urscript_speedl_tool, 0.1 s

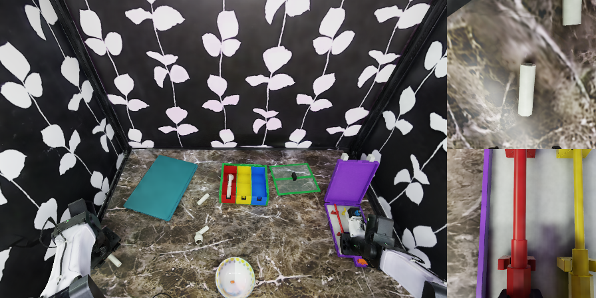R 425 806 324, 3 84 54, 100 0 -6, 14. L -380 742 255, -13 99 8, 52 1 85, 35. Camera 836, -1 72 70, 100 1 0

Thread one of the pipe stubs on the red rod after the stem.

speedl(in_tool([-0.004, -0.003, 0.001, 0.01, 0.02, -0.01]), a=5) # right
rq_move(255) # right
speedl(in_tool([0.000, 0.000, 0.000, 0.00, 0.00, 0.00]), a=5) # left
rq_move(156) # left
